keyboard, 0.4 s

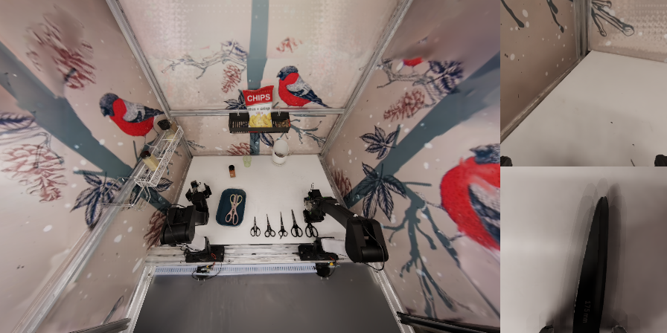R 357 880 294, 0 100 -2, 100 0 8, 34. L -343 777 470, -44 20 88, 90 3 44, 86. Camera 894, 0 77 64, 100 1 0

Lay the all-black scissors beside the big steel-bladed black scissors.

R> d3 r43 w3 i1
